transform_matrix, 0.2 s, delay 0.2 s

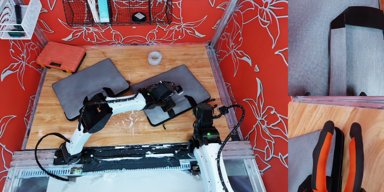R 194 -370 100, 72 -40 -57, -70 -43 -58, 49. L 264 -216 63, 29 -63 -72, -91 -41 0, 51. Camera -155 -31 916, 48 -3 -88, -5 -100 1
right matrix: 0.017 -0.698 0.716 0.194 -0.813 -0.427 -0.396 -0.370 0.582 -0.575 -0.575 0.100; gripper: 0.049
left matrix: 0.296 -0.911 0.287 0.264 -0.660 -0.412 -0.628 -0.216 0.690 -0.003 -0.724 0.063; gripper: 0.051

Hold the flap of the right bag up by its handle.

right matrix: 0.019 -0.697 0.716 0.194 -0.814 -0.427 -0.394 -0.370 0.581 -0.576 -0.576 0.100; gripper: 0.038
left matrix: 0.280 -0.915 0.292 0.273 -0.641 -0.404 -0.652 -0.237 0.714 -0.004 -0.700 0.056; gripper: 0.050
